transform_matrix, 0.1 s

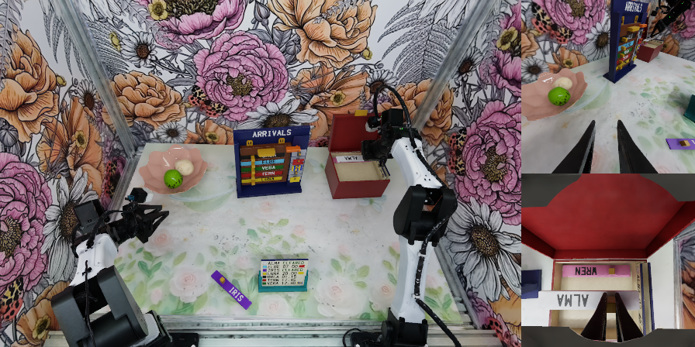R 581 -346 152, 55 3 -84, 7 -100 1, 11. L 316 328 177, 70 -62 -35, -66 -75 0, 26. Camera -140 58 887, 65 -2 -76, -1 -100 2
right matrix: 0.834 0.066 0.548 0.581 0.059 -0.998 0.030 -0.346 0.548 0.007 -0.836 0.152; gripper: 0.011
left matrix: 0.258 -0.663 0.702 0.316 -0.234 -0.748 -0.621 0.328 0.937 -0.004 -0.349 0.177; gripper: 0.026

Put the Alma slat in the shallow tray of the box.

right matrix: 0.831 0.065 0.552 0.581 0.056 -0.998 0.034 -0.348 0.553 0.002 -0.833 0.129; gripper: 0.000
left matrix: 0.258 -0.663 0.703 0.316 -0.236 -0.748 -0.620 0.328 0.937 -0.006 -0.349 0.177
